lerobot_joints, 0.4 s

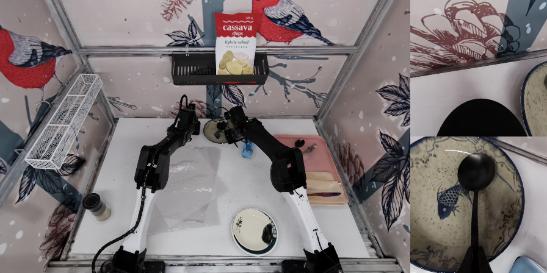R joints 23 151 136 -44 3 -1, 578 -70 44, 49 16 -86, 37 -93 3, 9. L joints -16 149 120 -7 -4 -2, 657 121 55, 79 -16 -59, -20 -98 0, 41. Camera -120 63 887, 64 0 -77, -1 -100 0
{"right_j1.pos": 23.2, "right_j2.pos": 150.6, "right_j3.pos": 136.1, "right_j4.pos": -44.5, "right_j5.pos": 2.6, "right_j6.pos": -0.8, "right_grip.pos": 10, "left_j1.pos": -16.4, "left_j2.pos": 149.1, "left_j3.pos": 120.4, "left_j4.pos": -7.2, "left_j5.pos": -3.5, "left_j6.pos": -2.5, "left_grip.pos": 45}

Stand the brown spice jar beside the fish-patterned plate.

{"right_j1.pos": 23.7, "right_j2.pos": 151.2, "right_j3.pos": 136.1, "right_j4.pos": -41.4, "right_j5.pos": -0.2, "right_j6.pos": -1.4, "right_grip.pos": 0, "left_j1.pos": -16.6, "left_j2.pos": 149.0, "left_j3.pos": 120.4, "left_j4.pos": -7.1, "left_j5.pos": -4.0, "left_j6.pos": -2.2, "left_grip.pos": 0}
